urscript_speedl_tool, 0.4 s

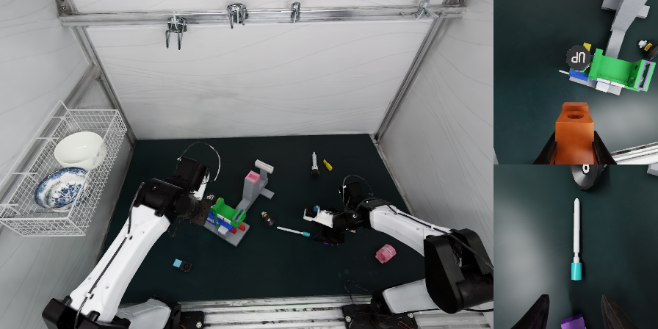R 238 823 393, -53 84 14, 26 0 97, 51. L -147 646 371, 3 91 42, 95 10 -28, 30. Camera 875, 0 77 64, 100 1 0

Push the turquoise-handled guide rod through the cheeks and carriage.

speedl(in_tool([0.001, 0.000, -0.001, 0.00, 0.00, 0.00]), a=5) # right
rq_move(111) # right
speedl(in_tool([0.073, 0.077, 0.033, -0.27, 0.18, 0.32]), a=5) # left
rq_move(208) # left
